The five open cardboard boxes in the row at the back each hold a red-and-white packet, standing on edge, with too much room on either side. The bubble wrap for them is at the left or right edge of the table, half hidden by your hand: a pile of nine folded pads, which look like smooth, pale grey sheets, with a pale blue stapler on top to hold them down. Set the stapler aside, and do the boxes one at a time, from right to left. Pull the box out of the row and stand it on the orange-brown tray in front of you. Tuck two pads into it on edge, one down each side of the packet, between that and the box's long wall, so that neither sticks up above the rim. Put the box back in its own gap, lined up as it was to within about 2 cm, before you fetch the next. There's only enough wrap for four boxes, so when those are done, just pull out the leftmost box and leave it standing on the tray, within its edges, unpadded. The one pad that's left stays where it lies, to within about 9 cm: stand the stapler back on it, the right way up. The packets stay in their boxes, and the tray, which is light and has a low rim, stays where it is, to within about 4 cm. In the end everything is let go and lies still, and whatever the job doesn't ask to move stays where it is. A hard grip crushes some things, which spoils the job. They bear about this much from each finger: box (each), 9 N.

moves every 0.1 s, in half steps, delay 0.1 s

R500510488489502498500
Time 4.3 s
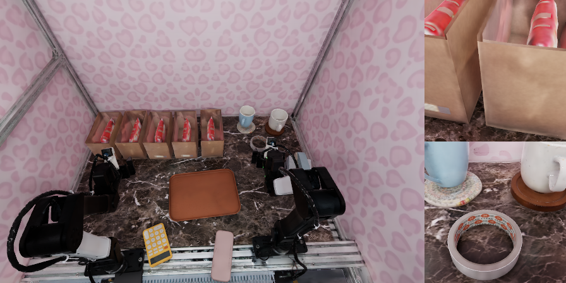C552 R573694387509538592600495492095 L401691374482544588598503519095

R502520478478502498500
R500494465470502496500
R497460458469502497500
R488418450466498498500
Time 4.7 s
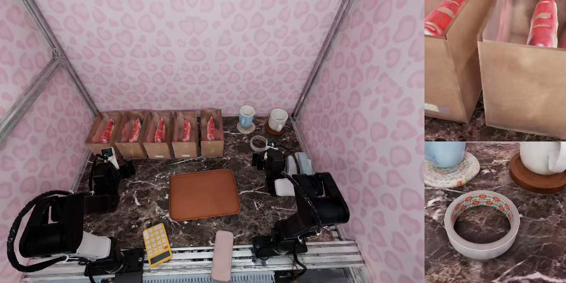C552 R574694384510546588599494492095 L401691374482544588598503519095

R482408437457494502500
R508432406431492509475
R535462378410490517475
R563484367398494517487
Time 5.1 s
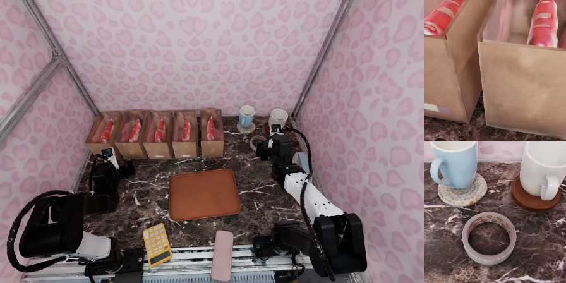C552 R574669379506558581600496496071 L401691374482544588598503519095

R570492360395494518500
R565486364400492518500
R564482370401490519500
R561478390414492517500
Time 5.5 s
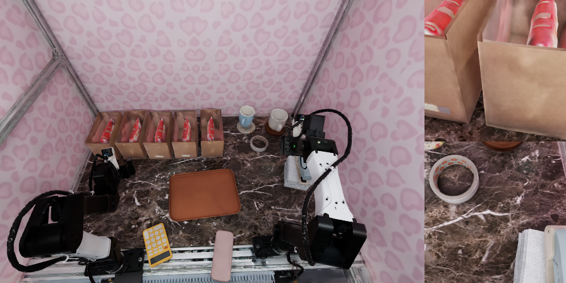C552 R592661366506586550600499490071 L401691374482544588598503519095

R558472409425494515500
R542476444452494510500
R534478472474496505500
R511490479483496504500
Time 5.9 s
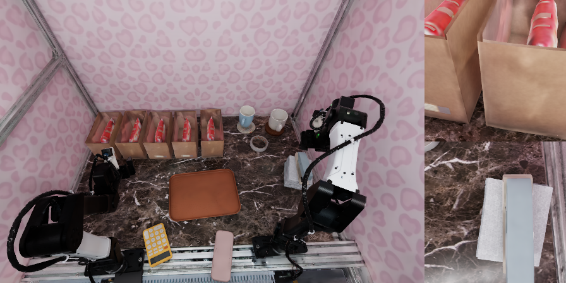C552 R603656361503596529599500489071 L401691374482544588598503519095

R501494479489498503500
R494498480492498502500
R494500482492498502500
R495498485494498501500
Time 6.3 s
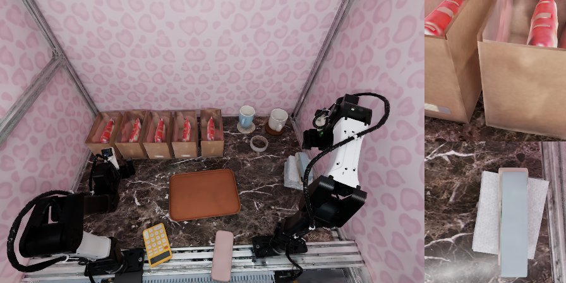C552 R605655361502596526599501489071 L401691374482544588598503519095

R497498486494498501500
R497498489
R500498493
R500498496
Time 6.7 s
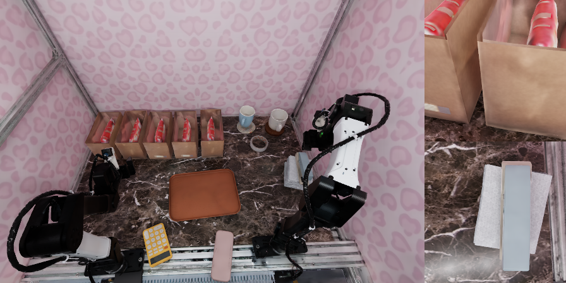C552 R604655359501597524600501490071 L401691374482544588598503519095

hold
hold
hold
hold
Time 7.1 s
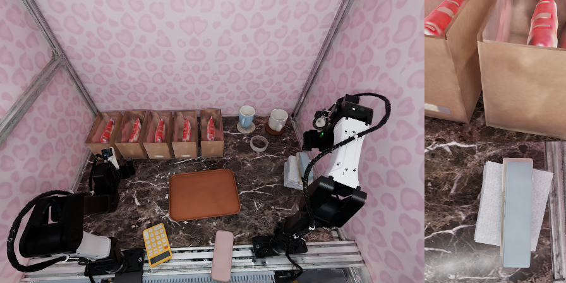C552 R604655359501597524600501490071 L401691374482544588598503519095

hold
R509512508498500499500
R517524515498502496500
R534560525489502495500
R543594533482504496500
R550628538475504499500
R550642540477504500500
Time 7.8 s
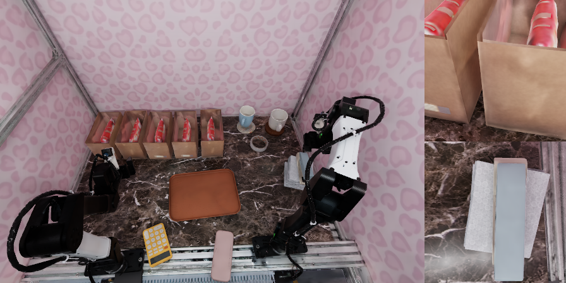C552 R609666362502599514599500489071 L401691374482544588598503519095

R537626532487502499500
R522608525
R510592514
R504586509504500498500
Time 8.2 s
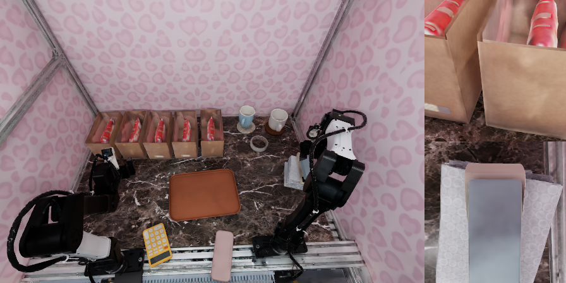C552 R613684365501600506599500488071 L401691374482544588598503519095

R499574502500500500500
R498560496497500501500
R496540495496500502460
R494526491496500502460
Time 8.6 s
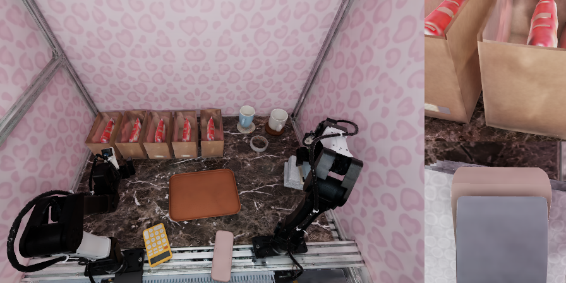C552 R613694364501600505599500488061 L401691374482544588598503519095

R495516492496500502474
R494516491496500502493
R491502485492500505494
R487490480486500508494
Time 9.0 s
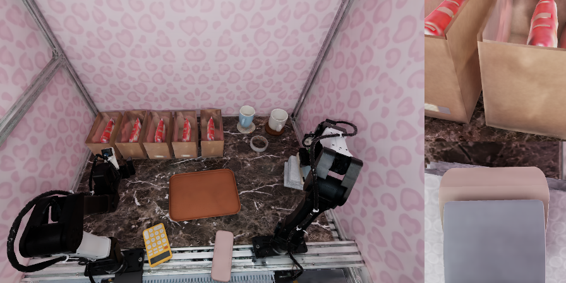C552 R613695364501600505599500488032 L401691374482544588598503519095

R487460480486500508504
R488432481489500507500
R496424495499500502500
R502430508507500497500
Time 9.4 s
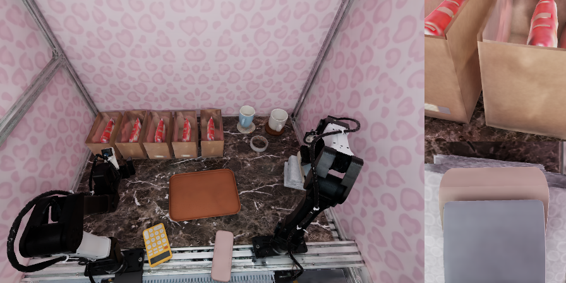C552 R613689364499600501599501488032 L401691374482544588598503519095

R500458504
R497474498
R494484494
R496484495
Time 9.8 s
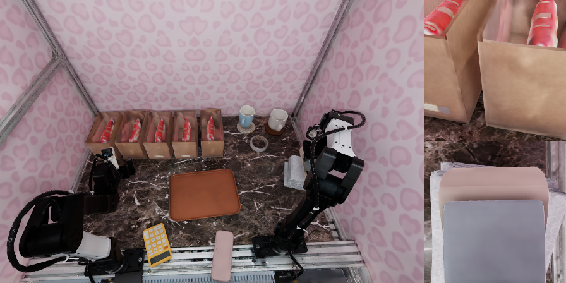C552 R613684365500600503599501488032 L401691374482544588598503519095

R497484498
R498484499
R498484499
R497486501
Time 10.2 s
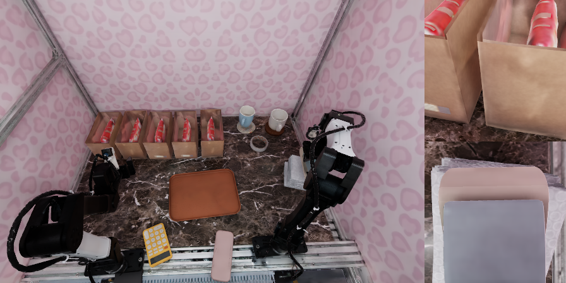C552 R613684365499600502599501488032 L401691374482544588598503519095

R497488501
R497488501
R500490500
R500494500
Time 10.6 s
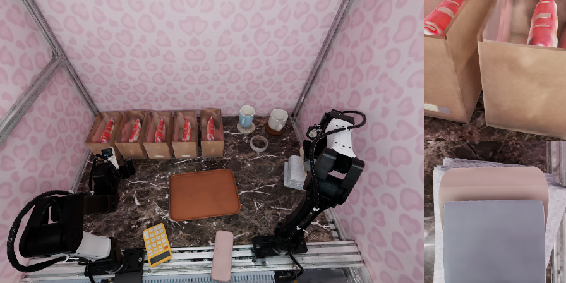C552 R613683365500600503599501488032 L401691374482544588598503519095

hold
hold
hold
R499502490500516500500
R498502477500532500500
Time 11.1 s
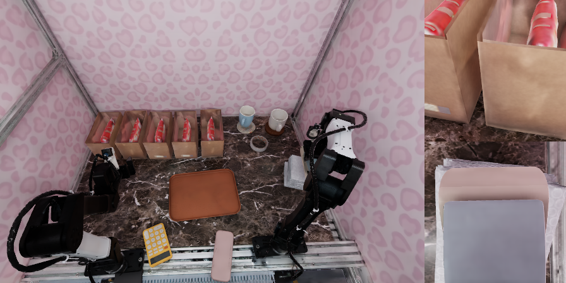C552 R613682365500600504599500487032 L401691374482544588598503519095

R491502443500556500500
R486506412497574501500
R484510385496590502500
R484510377496598502500
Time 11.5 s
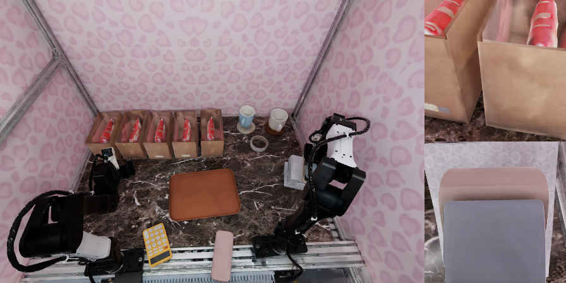C552 R610680352501600505591501459032 L401691374482544588598503519095

R486518378499598502500
R486526386500596500500
R495550410503580499500
R503570434504564498500
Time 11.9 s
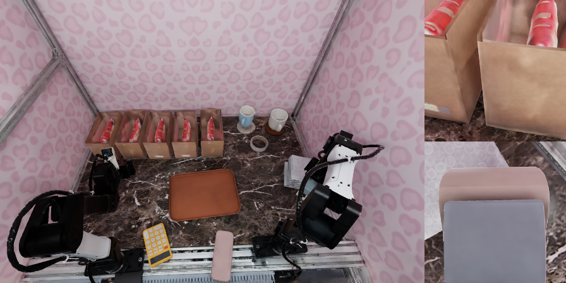C552 R605681332504600506567502426032 L401691374482544588598503519095

R513596468505542496500
R521608496507524493500
R521614511505512491500
R519614514504506493500
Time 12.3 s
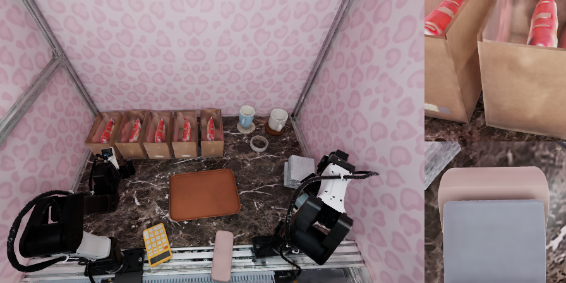C552 R603696323504600505551502414032 L401691374482544588598503519095

R515600509500504496500
R511590502498504499500
R505570496496504500500
R501558491494504501500
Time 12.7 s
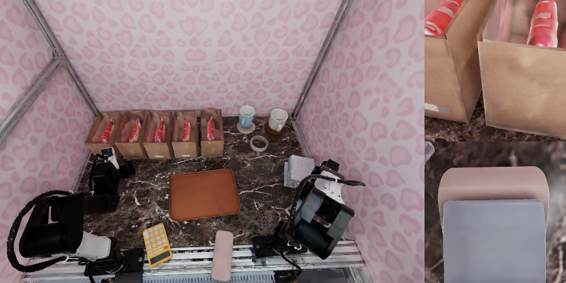C552 R603708323504600505550502414032 L401691374482544588598503519095

R499542490493504503534
R497532486493504503534
R495528485492504505520
R493528481490504505500
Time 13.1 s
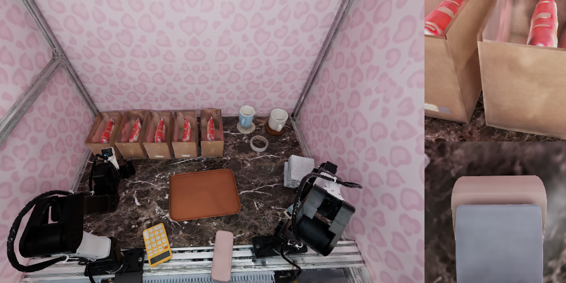C552 R604711324505600506550503413065 L401691374482544588598503519095

R481516467484502511500
R470502453477502514500
R465464450476502516500
R470428453477502514500
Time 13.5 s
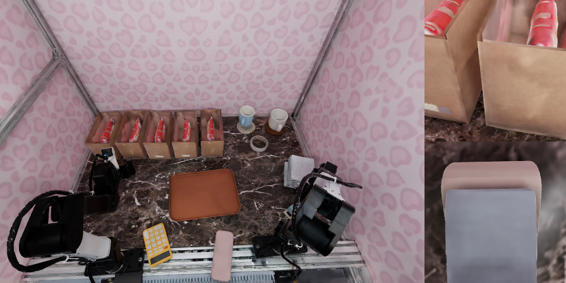C552 R602710322503600503550501413065 L401691374482544588598503519095

R477400465482502510500
R479394466481504512500
R471396478485498509500
R468398492490494505500
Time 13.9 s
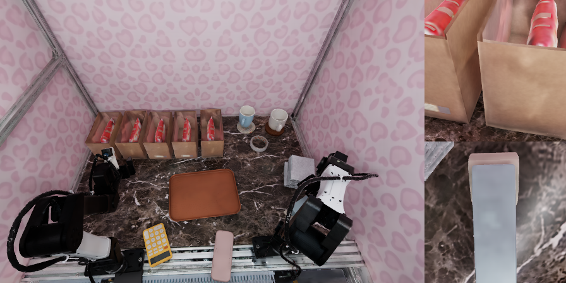C552 R602688322504600504549502413065 L401691374482544588598503519095

R440412524499476497465
R418426553507462493465
R397442573509450489481
R399450581513448487500
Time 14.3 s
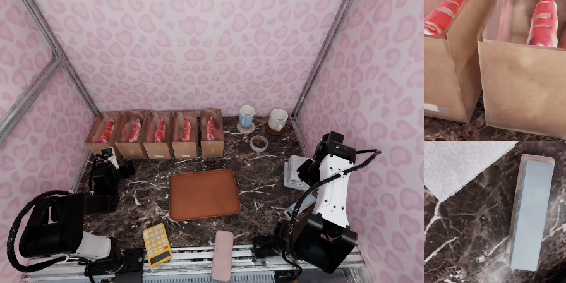C552 R591671333507599516569507427031 L401691374482544588598503519095

R398456590514450485500
R398462597515454483500
R390476606512458484500
R387484614514462485500
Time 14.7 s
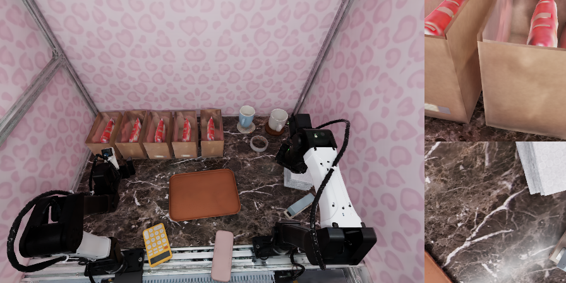C552 R575662346506596528588509452031 L401691374482544588598503519095

R383498618513466487500
R380506619513470487500
R376516617512472488500
R374520617510472487500
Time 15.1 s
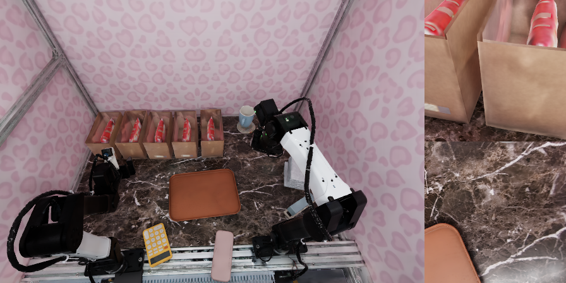C552 R552658365502593536597506478031 L401691374482544588598503519095

R375522615510472487500
R373524614510472487500
R385528603508474486500
R397532591507476485500
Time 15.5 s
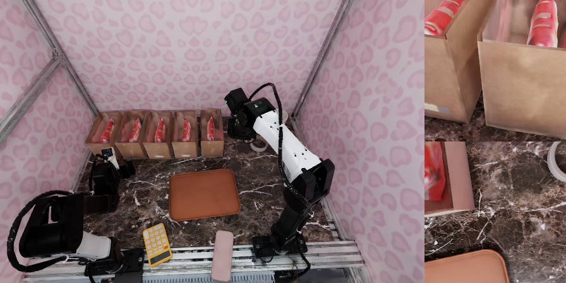C552 R533657380498591540600505492031 L401691374482544588598503519095

R424532570505482489500
R444534552504488490500
R471536532499494490500
R484536523498498492500
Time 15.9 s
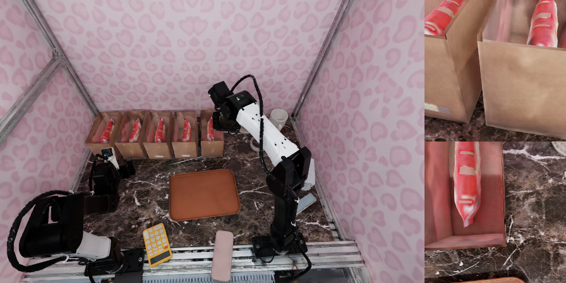C552 R521656391495589545600504502031 L401691374482544588598503519095

R490540517496498491500
R492544514495498490500
R492544514495498490500
R492544514495500490500
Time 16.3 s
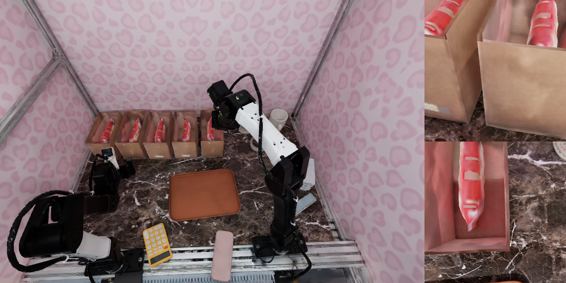C552 R521657391496589545600504502031 L401691374482544588598503519095

R493538512495500492500
R495522509
R498506503
hold
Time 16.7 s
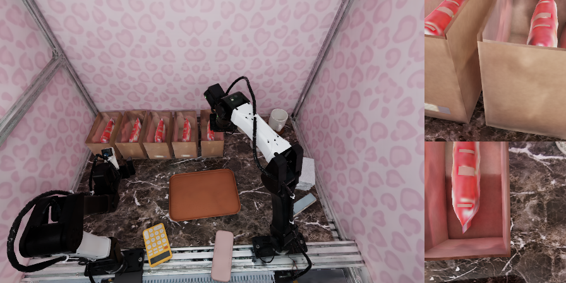C552 R520661392499590543600500502031 L401691374482544588598503519095

hold
hold
hold
hold
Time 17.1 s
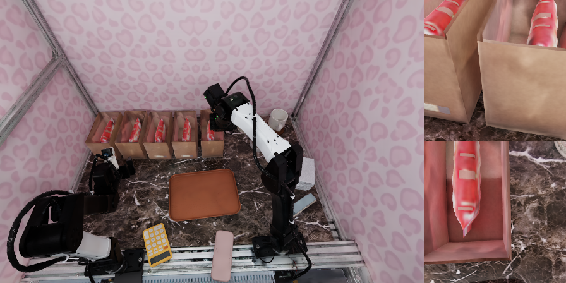C552 R520661393499590543600500502031 L401691374482544588598503519095

hold
R501496498
R501496498
R501496498
R500496500
R500500512502498501489
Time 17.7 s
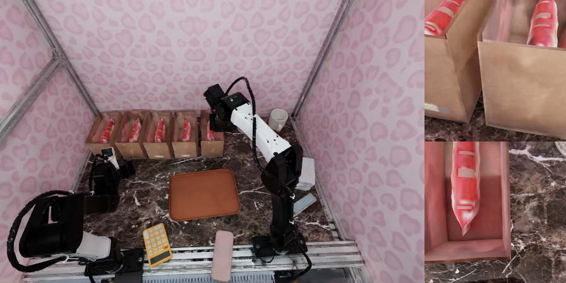C552 R520662393499590543600500502031 L401691374482544588598503519095

R498504522503496502489
R501518552503494502494
R506536579501494503500
R510554610
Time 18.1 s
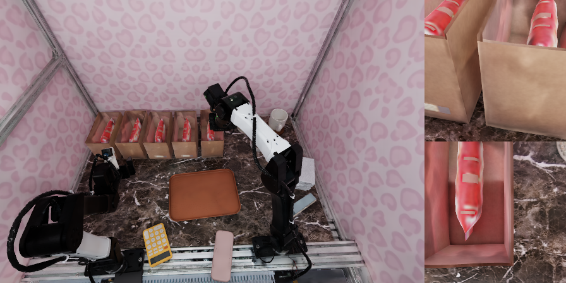C552 R519662397498590545600500505020 L401691374482544588598503519095

R513564628501498503500
R508566608
R502564581504498505500
R500554545501498503500
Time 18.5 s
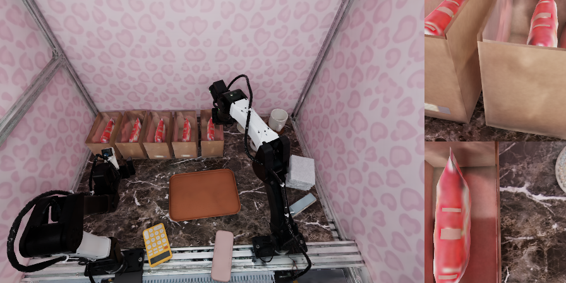C552 R523673414499590544600500503020 L401691374482544588598503519095

R500548526499498502500
R499542513
R499536509
R499526509
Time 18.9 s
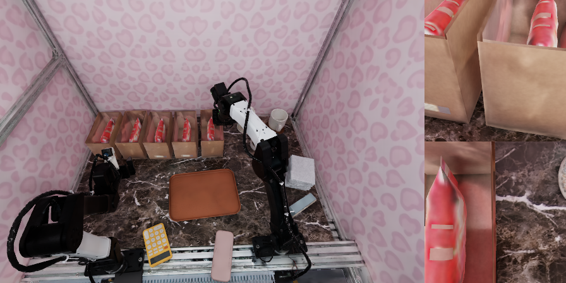C552 R523677415498589545600500504020 L401691374482544588598503519095

R499522509
R500524507
R500524507
R501522506
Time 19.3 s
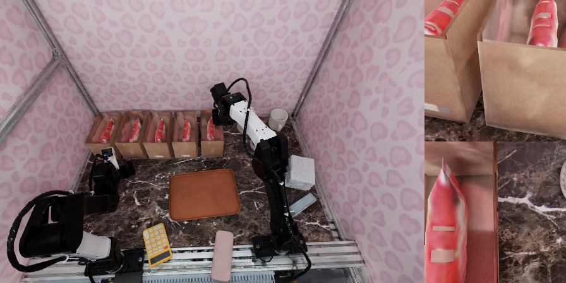C552 R522677416498589545600500504020 L401691374482544588598503519095

R501518503
R503508502
R503500502
R503498502
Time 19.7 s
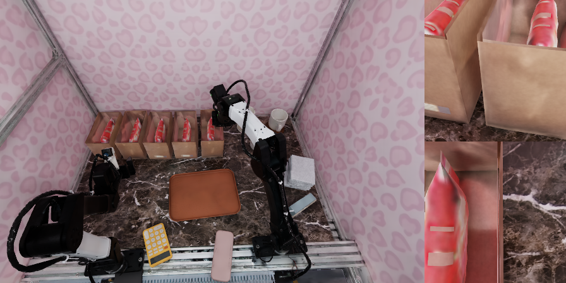C552 R522680416497590543600501505020 L401691374482544588598503519095

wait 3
R498504508502502501500
R494510513503502502500
R494524517
R496536518
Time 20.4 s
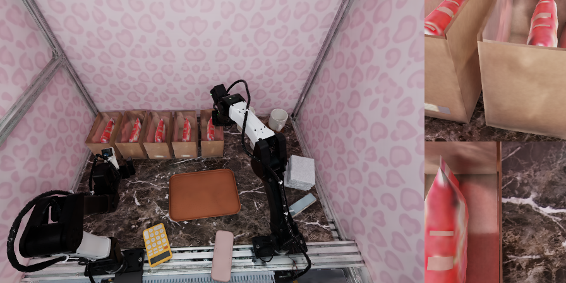C552 R522680418497589545600501505020 L401691374482544588598503519095

R498544515
R499546513
R499542509
R500534507500500500500
